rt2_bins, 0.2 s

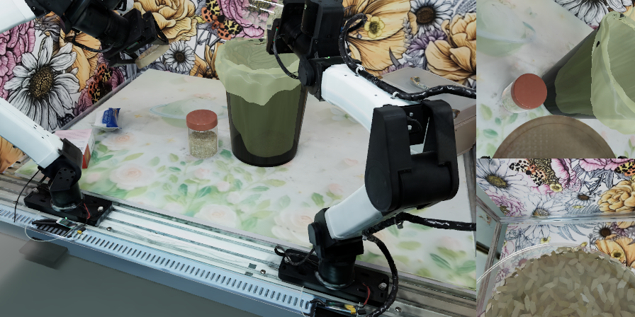R 285 -88 416, 75 64 17, 6 20 -98, 80. L 193 162 330, 76 -25 -60, 15 -83 53, 79. Camera -580 -327 668, 77 29 -57, 35 -94 0

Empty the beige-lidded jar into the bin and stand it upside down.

0 149 116 134 110 125 120 149 141 124 111 146 129 122 153
